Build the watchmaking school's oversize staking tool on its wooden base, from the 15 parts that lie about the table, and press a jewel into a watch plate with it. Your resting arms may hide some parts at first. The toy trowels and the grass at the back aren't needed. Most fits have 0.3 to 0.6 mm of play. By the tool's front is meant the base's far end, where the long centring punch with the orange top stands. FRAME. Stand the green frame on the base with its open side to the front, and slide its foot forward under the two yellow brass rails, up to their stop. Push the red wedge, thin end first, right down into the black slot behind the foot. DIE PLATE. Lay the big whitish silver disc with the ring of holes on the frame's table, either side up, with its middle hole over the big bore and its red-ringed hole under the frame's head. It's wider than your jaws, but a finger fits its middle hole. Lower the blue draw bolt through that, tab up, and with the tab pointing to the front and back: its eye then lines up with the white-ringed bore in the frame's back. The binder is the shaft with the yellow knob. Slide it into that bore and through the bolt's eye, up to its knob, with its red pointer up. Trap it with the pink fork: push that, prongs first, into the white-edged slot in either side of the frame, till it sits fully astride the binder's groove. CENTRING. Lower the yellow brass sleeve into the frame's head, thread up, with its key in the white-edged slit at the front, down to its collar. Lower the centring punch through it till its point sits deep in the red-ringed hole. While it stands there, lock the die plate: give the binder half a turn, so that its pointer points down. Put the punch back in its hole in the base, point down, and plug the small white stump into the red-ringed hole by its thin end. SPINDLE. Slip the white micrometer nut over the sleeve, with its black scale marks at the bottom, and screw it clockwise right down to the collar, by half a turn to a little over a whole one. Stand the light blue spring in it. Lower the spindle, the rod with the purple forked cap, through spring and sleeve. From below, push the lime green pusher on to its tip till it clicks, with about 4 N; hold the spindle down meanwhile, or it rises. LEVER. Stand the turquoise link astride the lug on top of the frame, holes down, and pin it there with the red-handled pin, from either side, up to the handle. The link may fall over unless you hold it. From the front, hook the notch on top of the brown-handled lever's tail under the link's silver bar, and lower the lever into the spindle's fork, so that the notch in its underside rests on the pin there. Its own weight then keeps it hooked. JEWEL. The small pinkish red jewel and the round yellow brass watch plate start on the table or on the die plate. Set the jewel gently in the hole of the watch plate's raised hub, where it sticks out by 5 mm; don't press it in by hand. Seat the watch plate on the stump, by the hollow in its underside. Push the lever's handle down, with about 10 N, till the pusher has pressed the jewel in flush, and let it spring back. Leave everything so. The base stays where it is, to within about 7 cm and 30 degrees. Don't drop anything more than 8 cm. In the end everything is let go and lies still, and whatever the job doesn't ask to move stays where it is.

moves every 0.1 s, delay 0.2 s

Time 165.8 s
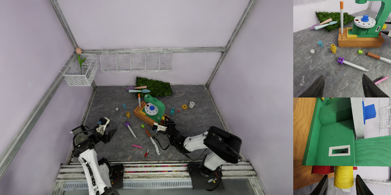C551 R530696355482529594515407532042 L448677332556543571578499438057

R504497480499500501500 L528510484502527502495
R513499481495496502500 L527510484502527502493
R523500484492493504500 L526509484502526501495
R530501489490490505500 L525509484502525501494
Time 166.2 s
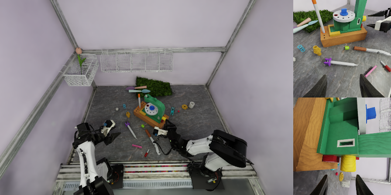C551 R532696348481531593512407533042 L456681329572545552559500419048

R530503493488488506500 L525508484501525500500
R526507494487486505500 L524509484501525500493
R522509492487484504500 L524509485501525500495
R519511491487483503500 L523511486501524501493
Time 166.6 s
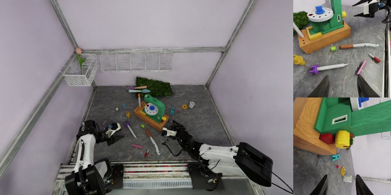C551 R547693346474536590518411541042 L464686324584546529532501405039

R518512489487483503500 L522512487502524502500
R516510487488483504500 L521522489502524503500
R514508485488483504500 L519531492503524503500
R509507483490483504500 L517539492503521503500
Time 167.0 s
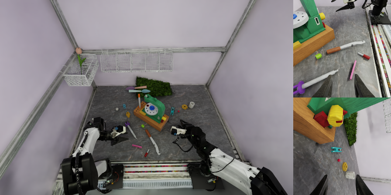C551 R558693346468540586520414548042 L471689321588546509509503400034

R506505483491484505500 L515543492502519503500
R502500485493485505500 L513542490501516503500
R505496483494485506500 L510539485496513502500
R509491480496486506500 L508534482492510502500
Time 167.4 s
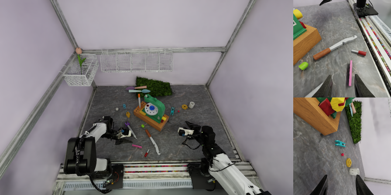C551 R566695343461546580519419556042 L476701319587548490486505401034

R512484479499487506500 L504523484492506502500
R507484478500486506500 L501514486494504502500
R500485480501486506500 L498507489496502501500
R498487484500488505500 L498506488495501501500
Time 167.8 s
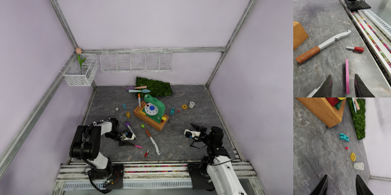C551 R575694339458548577520422559042 L479708318586548482479502402034

R498487490501491504500 L498505488494501501500
R500485494502494503500 L498505487494501501500
R501486497503496502500 L498504489494501501500
R502485498503497502500 L499502491495500501500
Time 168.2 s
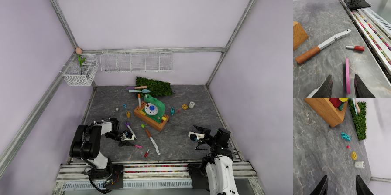C551 R578694336454548575519423561042 L479709317586548481478502403034

R503485499503498502500 L499501494496500501500
R504485500502498502500 L500500496
R504485500502498502500
R501486500502498502500
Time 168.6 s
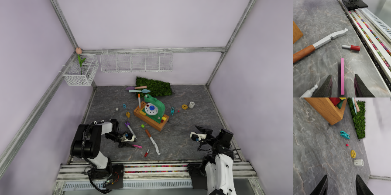C551 R581693335456548576520423561042 L478709315585548479477498403034

R498487500503497503500
R496487500503497503500
R496487500503497503500
R496488500502497502500
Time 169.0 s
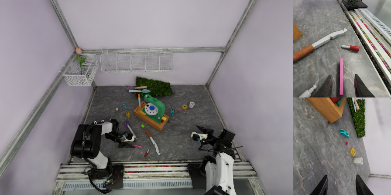C551 R581693335456548576520423561042 L478709314585548479477498403034

R497488500502497502500
R497489501502498502500
R498493501
R498498500
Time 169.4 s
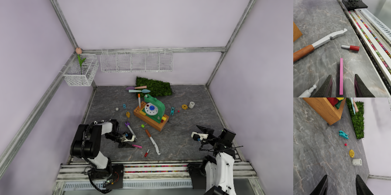C551 R581691335454546576519422559042 L478709314585548479477497403034

hold
hold
hold
hold
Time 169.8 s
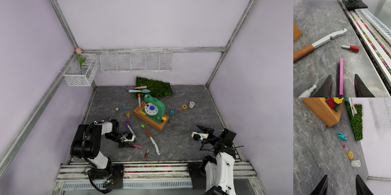C551 R580690335453546576520422559042 L478709314585548479478497403034

L500505504503500500500
L501510508505500500500
L501516509506500499500
L501519508505500499500
L501519506503500499500
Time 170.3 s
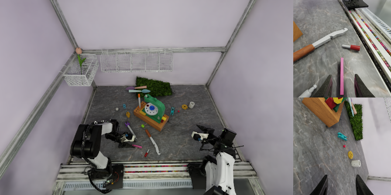C551 R580690335453546575520422560042 L478711315585549480478499403034

L501513507504500499500
L501511506503500499500
L501510504
L501511502
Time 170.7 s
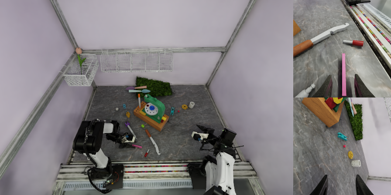C551 R580690335453546575520422560042 L478716316585549481478501403034

L501510501500500500500
L501509500499500500500
L500509498498500500500
L500507499
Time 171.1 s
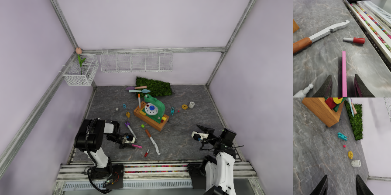C551 R580690335453546575520422560042 L479718316585549480477500403034

L500505500
L500504501
L500503501
L500503501
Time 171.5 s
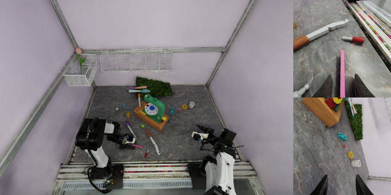C551 R580690335453546575520422560042 L478719315585549480477499403034

L500503501
L500502501
hold
hold
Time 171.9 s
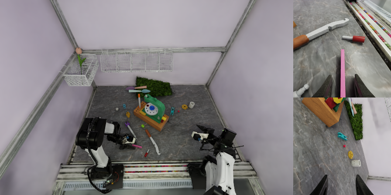C551 R580690335453546576520422560042 L478720315585549479477498403034

L500500500500500500494
L500500500500500500494
L500500500500500500488
L500500500500500500488
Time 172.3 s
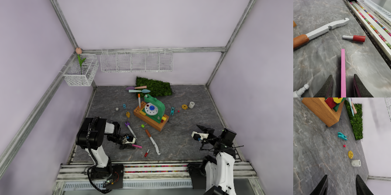C551 R581690335453546576520422560042 L479720315585549480477499403026

L500500500500500500488
L500500500500500500490
L500500500500500500492
L500500500500500500494
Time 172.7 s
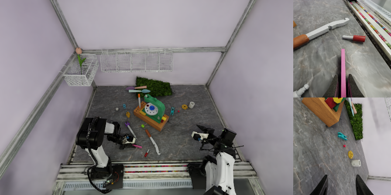C551 R581690335453546576520422560042 L479720315585549480477499403008

L500500500500500500495
L500500500500500500495
L500500500500500500495
L500500500500500500504
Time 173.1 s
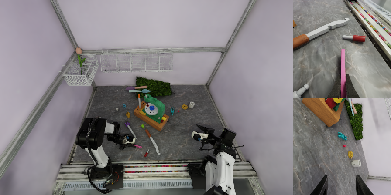C551 R581690335453546576520422560042 L479720315585549480477499403006

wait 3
L500492498497499500500
L500485496494498500500
L502474501495494500500
L505464510498490500500
L510461517501485500500
L513464519500482499500
L516471519499480499500
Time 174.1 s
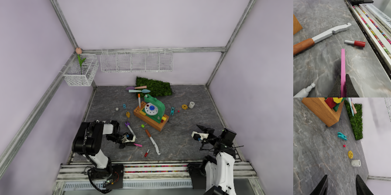C551 R581690335453546576520422560042 L480711318586550488486500401006

L516476523499478499500
L517479527500476499500
L517480531501474498500
L518479535502471498500
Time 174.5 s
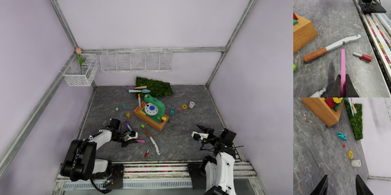C551 R581690335453546576520422560042 L485705320586551500501498400006

L520477539503469497500
L521474541504468496500
L520471542505466495500
L519470542506466495500
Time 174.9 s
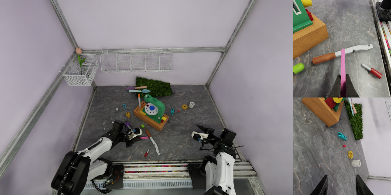C551 R581690335453546576520422560042 L492703325582553520526496404006

L518469542507466494500
L518468542507465494500
L518466542507465494500
L520462544508465493500
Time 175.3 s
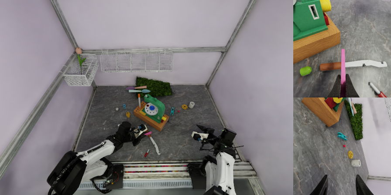C551 R581690335453546576520422560042 L498702330575555537546496412006

L519458545510467491500
L513460540511473491500
L511467534510475490500
L511472528510478490500
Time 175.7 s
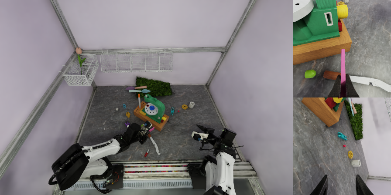C551 R581690335453546576520422560042 L505699337562557554566498425006

L514475524509481490500
L512472523509484490500
L511469522509488490500
L511470519509491490500
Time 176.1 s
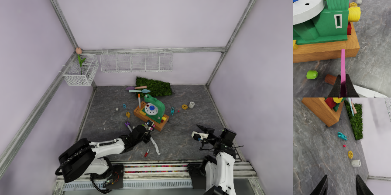C551 R581690335453546576520422560042 L506701340553557563577500436006

L512474515508494491500
L513478512507495492500
L513478512507496493500
L512475513507496492500
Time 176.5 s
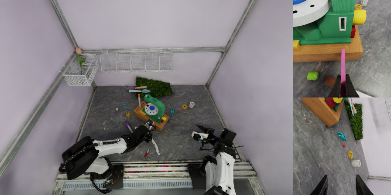C551 R581690335453546576520422560042 L507702340551557565579500438006

L511472514508496492500
L511471514508496491500
L511472514508496491500
L510472514508496491500
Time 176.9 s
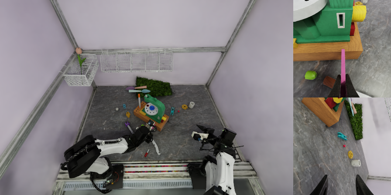C551 R581690335453546576520422560042 L508703340550557565579501439006

L510472513508496492500
L509475511507497492500
L506482508505498494500
L502490504503499497500
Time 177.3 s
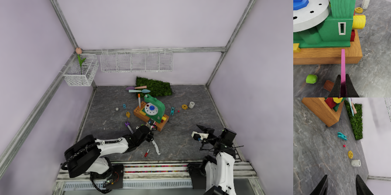C551 R581690335453546576520422560042 L510698343551552569580500440006

L500496502
L500498501
hold
hold
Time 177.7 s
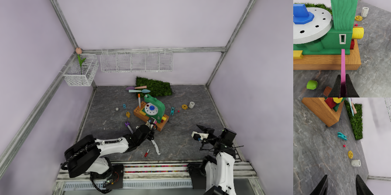C551 R581690335453546576520422560042 L510696344552549570581499441006

hold
L501499503
L502499506
L505499508
L505503508
L505507507
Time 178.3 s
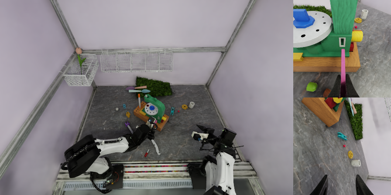C551 R581690335453546576520422560042 L511694345552547571581498442006

L504509507499502502500
L505507507499502502500
L504506505
L504505504
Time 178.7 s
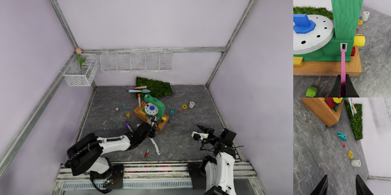C551 R581690335453546576520422560042 L513694348551547572582498442006

L503506503
L502507502499502502500
L501507501499502502500
L501507500499502502500
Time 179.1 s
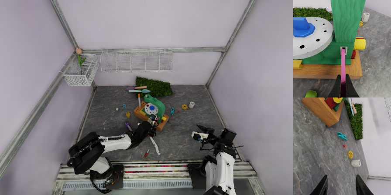C551 R581690335453546576520422560042 L514694349552547572582498442006

L500507500499502502500
L500507500499502502500
L500506500
L501504499
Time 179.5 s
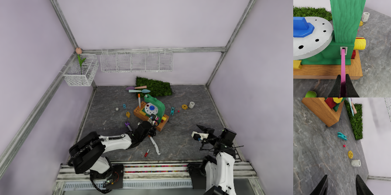C551 R581690335453546576520422560042 L514695349552548571581498442006

L501502499
hold
hold
hold
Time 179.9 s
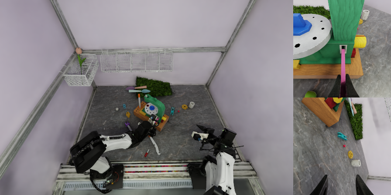C551 R581690335453546576520422560042 L514695349552549570581499441006

L501500499
L501500498
L502500498
L502499499
L501499501
L501499503
L501500503
L502501502
L502501502
L502501503
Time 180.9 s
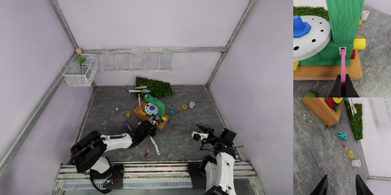C551 R581690335453546576520422560042 L515695350552549570581499441006

L501500503
L501500503
L501499503
L502499503
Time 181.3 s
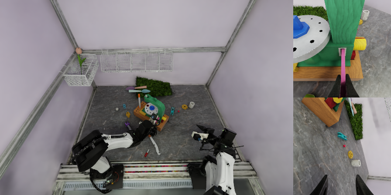C551 R581690335453546576520422560042 L515696351552549570581499441006

L502498503
L502499502
L502500502
L503500503
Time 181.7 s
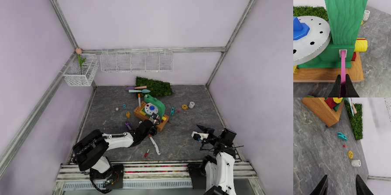C551 R581690335453546576520422560042 L515696351552549570581499441006

L503499503
L503498503
L503498504
L504498505
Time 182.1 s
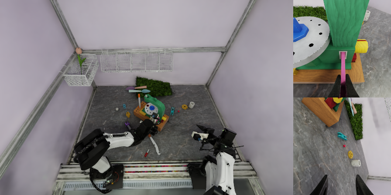C551 R581690335453546576520422560042 L516696352552549570581499441006

L504499505
L503499504
L503499503
L503500503
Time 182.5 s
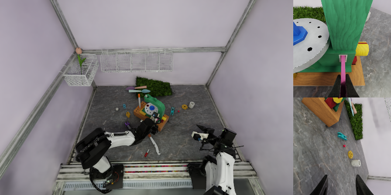C551 R581690335453546576520422560042 L517696354552549570581499441006

L503499503
L502499502
L502498502
L502498502
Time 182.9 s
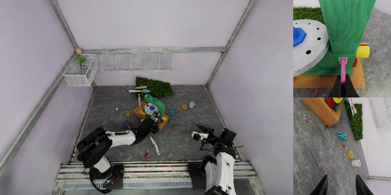C551 R581690335453546576520422560042 L518696355552549570581499441006

L503499503
L503499503
L503499503
L502500502
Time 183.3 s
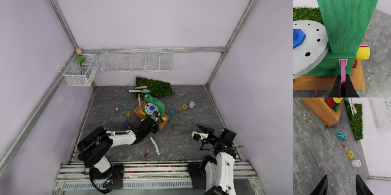C551 R581690335453546576520422560042 L518696355552549570581499441006

L503499503
L503499503
L504498504
L504498504
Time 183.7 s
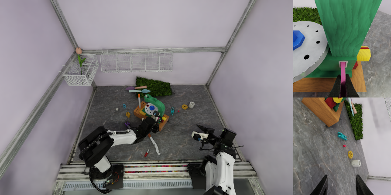C551 R581690335453546576520422560042 L519696356552549570581499441006

L504498504
L504499504
L504499504
L504499504
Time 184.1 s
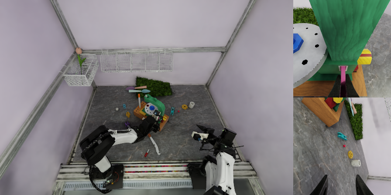C551 R581690335453546576520422560042 L520696358552549570581499441006

L503499504
L503499504
L503499503
L503499503
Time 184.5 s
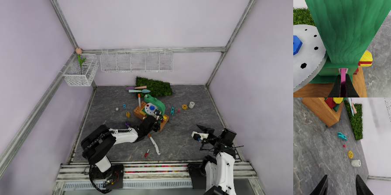C551 R581690335453546576520422560042 L520696358552549570581499441006

L503499503
L502498503
L502499503
L502499503
L503499503
L502499503
L502499503500500500527
L502499503500500500527
L501499502500500500516
hold
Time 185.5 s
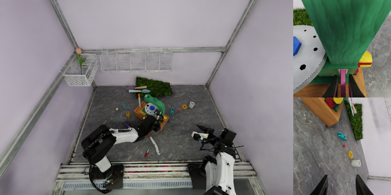C551 R581690335453546576520422560042 L521695359552548570581499441031

L499502499
L499502499
L499502499
L499502499
L499502499
L499502499
L499502499
L499502499
L499502499
L499502499
L499502499
L499502499
L499502499
L499502499
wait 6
L498501497
L497501494
L493501488
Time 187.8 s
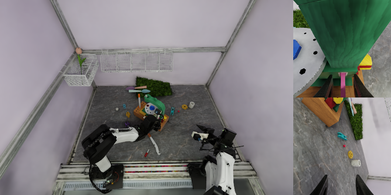C551 R581690335453546576520422560042 L521696359552549570581499441031

L490498484
L485496479500500499500
L485493475500500499500
L476494480498500500500
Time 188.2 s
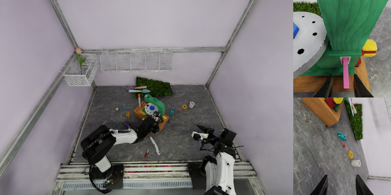C551 R581690335453546576520422560042 L517700354551553568580500440031

L466498486495500503500
L470499492495499502500
L467498499493499503507
L465499501492500504507
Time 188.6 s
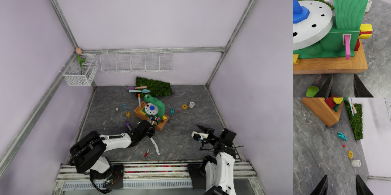C551 R581690335453546576520422560042 L508699349549556567581500441031

L462499502491500505500
L461498502492500505506
L462498501491501504506
L463497503492501504500
